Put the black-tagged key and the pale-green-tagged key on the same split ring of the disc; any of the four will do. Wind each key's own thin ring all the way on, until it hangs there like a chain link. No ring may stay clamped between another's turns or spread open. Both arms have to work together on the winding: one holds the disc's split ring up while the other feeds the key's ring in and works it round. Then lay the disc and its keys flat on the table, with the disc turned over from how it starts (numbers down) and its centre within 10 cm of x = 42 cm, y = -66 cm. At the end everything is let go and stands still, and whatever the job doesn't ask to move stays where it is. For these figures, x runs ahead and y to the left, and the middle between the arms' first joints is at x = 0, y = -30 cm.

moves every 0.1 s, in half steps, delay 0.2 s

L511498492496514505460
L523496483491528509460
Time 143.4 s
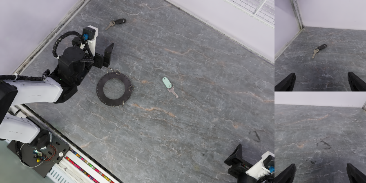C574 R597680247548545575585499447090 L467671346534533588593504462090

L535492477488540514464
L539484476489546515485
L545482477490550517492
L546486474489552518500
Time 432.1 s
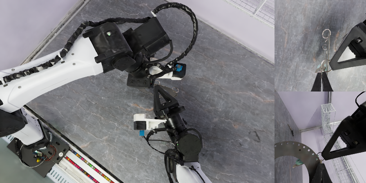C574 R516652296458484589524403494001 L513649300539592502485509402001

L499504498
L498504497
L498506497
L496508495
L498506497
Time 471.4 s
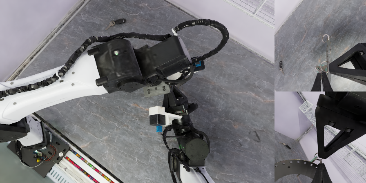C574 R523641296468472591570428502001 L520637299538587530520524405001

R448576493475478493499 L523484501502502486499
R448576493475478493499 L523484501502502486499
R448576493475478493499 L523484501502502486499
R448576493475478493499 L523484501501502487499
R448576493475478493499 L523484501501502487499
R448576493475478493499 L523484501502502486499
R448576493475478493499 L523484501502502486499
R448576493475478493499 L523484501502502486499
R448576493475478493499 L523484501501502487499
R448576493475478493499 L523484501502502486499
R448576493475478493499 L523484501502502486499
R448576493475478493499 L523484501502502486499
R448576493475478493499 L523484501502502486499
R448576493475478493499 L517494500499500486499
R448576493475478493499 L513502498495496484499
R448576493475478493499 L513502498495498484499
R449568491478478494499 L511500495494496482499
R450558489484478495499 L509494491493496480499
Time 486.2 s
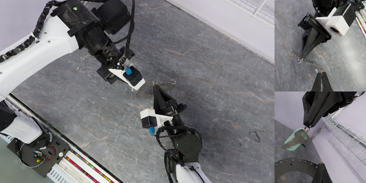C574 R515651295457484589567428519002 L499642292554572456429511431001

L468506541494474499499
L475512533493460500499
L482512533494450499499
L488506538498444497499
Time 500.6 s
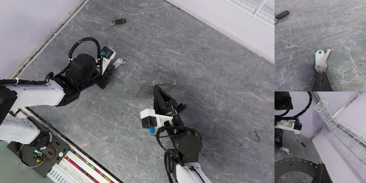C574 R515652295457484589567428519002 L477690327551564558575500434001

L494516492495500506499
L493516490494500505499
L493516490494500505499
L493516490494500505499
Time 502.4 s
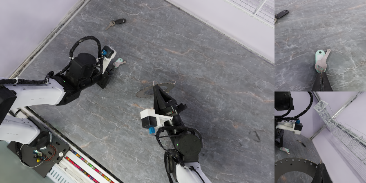C574 R515652295457484589567428519002 L477690328551565557575500434002

hold
L499496498
L499496498
L499496498
L499496498
L500496500
L501496502
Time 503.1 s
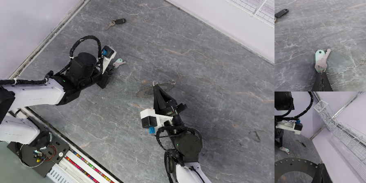C574 R515652295457484589567428519002 L477690327550566556575500434002

L501496502
L502496503
L501496502
L501496502
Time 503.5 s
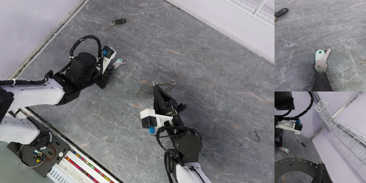C574 R515652295457484589567428519002 L476690327550566556575500434001

L501496502
L501496502
L501496502
L502496503
L501494502
L501492502
L501494502
L502494503
L504492505
L504494505
L505494504
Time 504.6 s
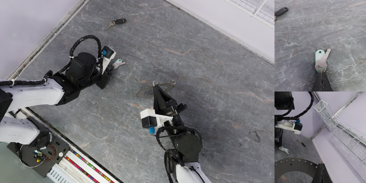C574 R515652295457484589567428519002 L476690327550567555575500434001

L505494504
L502494503
L502496503
L504496502
L504496502
L504496502
L502496503
L502496503
L502496503
L504496502
L502496503
L502496503
L501494502
L501492502
L502492503
L501494502
L501494502
L501494502
L501492502
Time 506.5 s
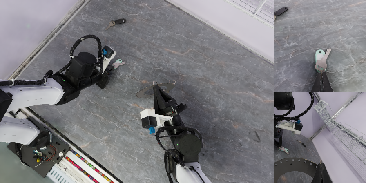C574 R515652295457484589567428519002 L476690327549567555575500434001

L501494502
L501494502
L502494503
L502494503
L502494503
L502494503
L502494503
L502494503
L502492503
L502490503
L502490503
L502490503
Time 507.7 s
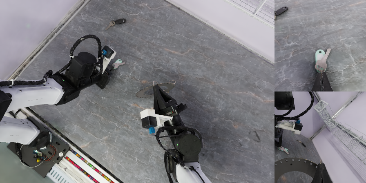C574 R515652295457484589567428519002 L476690326549568555575499434001

L504492505
L504492505
L506490505
L506492505
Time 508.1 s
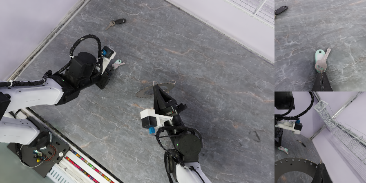C574 R515652295457484589567428519002 L476690326549568555575499434001

L505492506
L505492506
L504492505
L504492505
L504492505
L504492505
L502494503
L502496503
L501496502
hold
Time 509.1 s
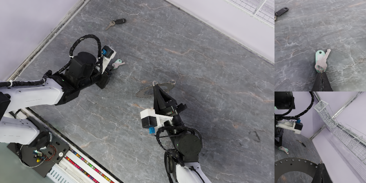C574 R515652295457484589567428519002 L476689327549567555575500434001

hold
hold
L501500502
L501502502
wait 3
L500504500
L500504500
L500504500
L499504498
L499506498
L499506498
L499504498
L499504498
hold
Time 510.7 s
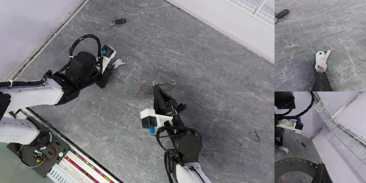C574 R515652295457484589567428519002 L476689327550566556575500434001

hold
L499504498
L499506498
L499504498
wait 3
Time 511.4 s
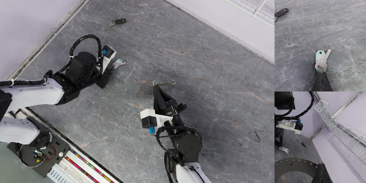C574 R515652295457484589567428519002 L476689327550567556575500434001

L500502500500500500514
L499502498500500500506
hold
hold
L498504497
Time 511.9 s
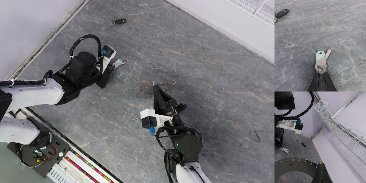C574 R515652295457484589567428519002 L476689327550566556575500434007

L498504497
L498504497
L498504497
hold
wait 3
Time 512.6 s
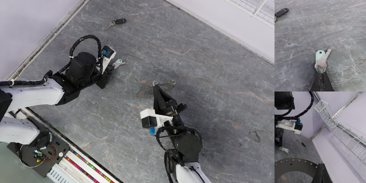C574 R515652295457484589567428519002 L476689327550566556575500434004

L500500500493500508500
L501500502487500512500
L501498502480500517500
L502494503478500521500
L499500498473500524500
L492508493470500527500
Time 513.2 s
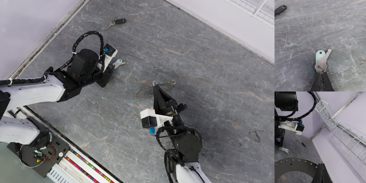C574 R515652295457484589567428519002 L477689328547571552575499434004

L489514488477500522500
L485518483483500517500
L485516483488500511500
L490508490491500509500
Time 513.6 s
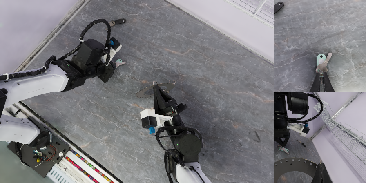C574 R515652295457484589567428519002 L477688329541579546575499434004

L495504494495500506500
L498502497496500505500
hold
L501496502
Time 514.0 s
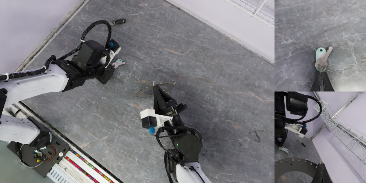C574 R515652295457484589567428519002 L476689327539582543575499434004

L503496500
hold
hold
hold
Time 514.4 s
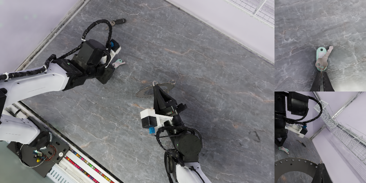C574 R515652295457484589567428519002 L476689327537583542575500434004

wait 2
L501498502494500505500
L502498503487500512500
L501500502480500517500
L496506495475500521500
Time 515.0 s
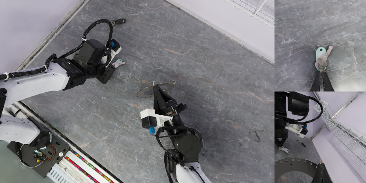C574 R515652295457484589567428519002 L476689327537583542575500434004

L488516487471500524500
L484520482468498528500
L485518479468500528500
L483516477468500528500
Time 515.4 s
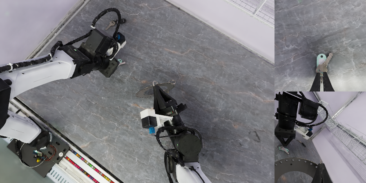C574 R515652295457484589567428519002 L478687330530589534575500434004

L481516477475498521500
L478516477482498516500
L477516475485498511500
L483514480490498507500
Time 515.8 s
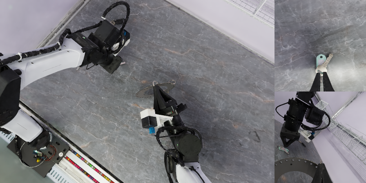C574 R515652295457484589567428519002 L479687331522594525575500434004

L488512487494498505500
L490510490494498505500
L491510491495500504500
L492508493
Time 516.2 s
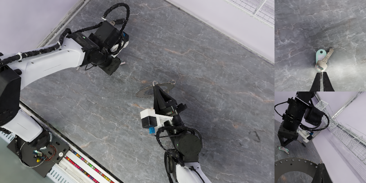C574 R515652295457484589567428519002 L477688329519596522575500434004

L496504495
L498502497
hold
hold
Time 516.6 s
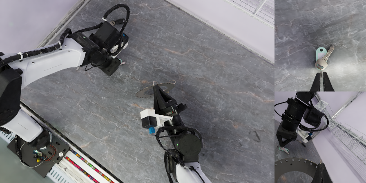C574 R515652295457484589567428519002 L477688328518596520575500434004

hold
L499504498
L499506498
L499506498
L499508498
L500506500
L500504500
L502502503
L502502503
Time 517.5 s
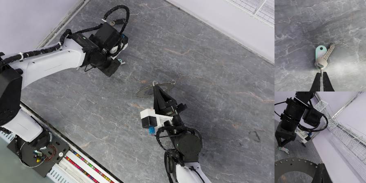C574 R515652295457484589567428519002 L476689327517597519575500434004

L502502503
hold
hold
hold
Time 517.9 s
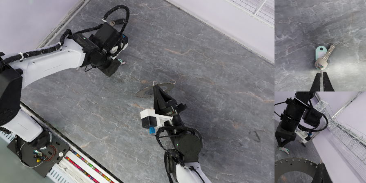C574 R515652295457484589567428519002 L476689327517596520575500434004

hold
hold
hold
L499500498500500500496
hold
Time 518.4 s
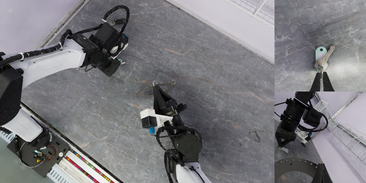C574 R515652295457484589567428519002 L476689328518596520575500434004

hold
hold
hold
hold
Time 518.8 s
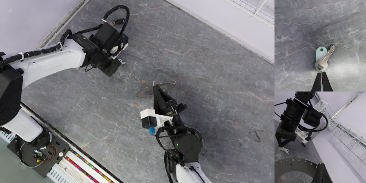C574 R515652295457484589567428519002 L477689328518596520575500434001

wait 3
R500500500505502489499 L504482502
R498500501507502480499 L508466507
R500500500510504470499 L510446510
R498500501511504467499 L516428518
R498500501511506465499 L518416521502504499499
R499496498513504463499 L516412518498508501499
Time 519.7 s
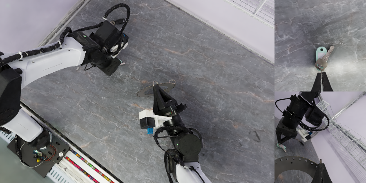C574 R515652295457484589561422516002 L477687328517597519575500434001

R499494498514504462499 L516410508497512502499
R499490498516504464499 L517416500494514505499
R499486498517504463499 L525428487493516508499
R498484497517504463499 L534438475491518509499
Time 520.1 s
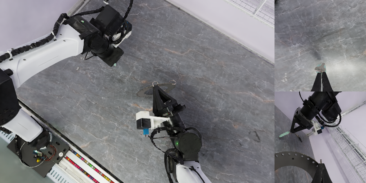C574 R515654296457487589549414511002 L479676332518596520574500433001

R498482497517504463499 L547444463493518508499
R498480497517504463499 L550446461493518508499
R498480497517504463499 L553446461494516505499
R498482497517504463499 L554446465495514506499
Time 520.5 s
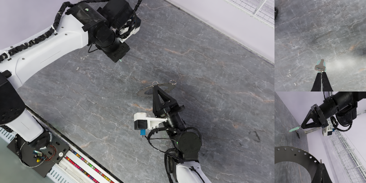C574 R515655296457488589534406504002 L485665330517597517568501427001

R498482497517504463499 L553446464495514506499
R498482497517504463499 L553446464495514506499
R498482497514504472499 L548450460495512506499
R498480497509502481499 L543454456495512506499
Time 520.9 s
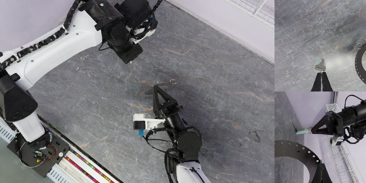C574 R515655296457490590516401496002 L496656324517598513559501420001

R499482496506500491499 L535466450495510506499
R499480496505500494499 L530476446495510506499
R498480497 L523486441496510505499
R498482497 L523490443498510504499
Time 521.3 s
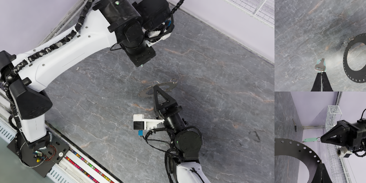C574 R515655296457491590507400493002 L505650318516598510552500415001

R498484497 L518492460498506501499
R498490497 L515490469498504501499
R498498497 L514490475500504500499
L514488475
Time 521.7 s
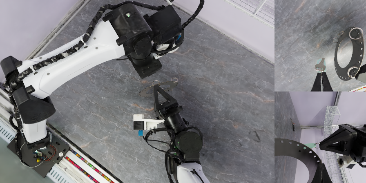C574 R515652296457489589505401491001 L508650309515599507546500411001

R499504498 L517490475500504500499
L515488479
L513488483
L511490485
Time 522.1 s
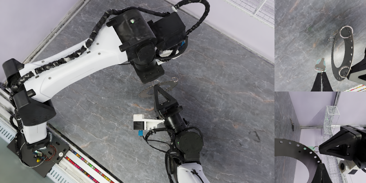C574 R515652296457489589505401490001 L510650306514599507543500410001

L513490483
L512490486
L509490491
L506490498
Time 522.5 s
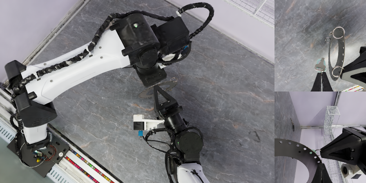C574 R515652295457489589505401491001 L511650303514599506542499409001

L506490501
L504490502
L504490502
L504492502
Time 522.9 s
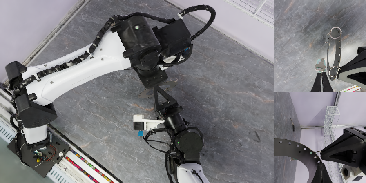C574 R515652295456490589505401491001 L512650302514599506542499409001

L503494500
hold
hold
hold
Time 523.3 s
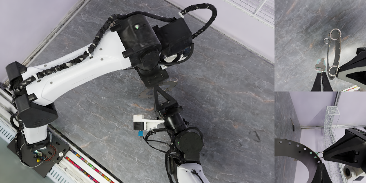C574 R515652295456490589505401491002 L512649302515599507544500410001

hold
hold
hold
R500500500498500504499 L503500498500500503499
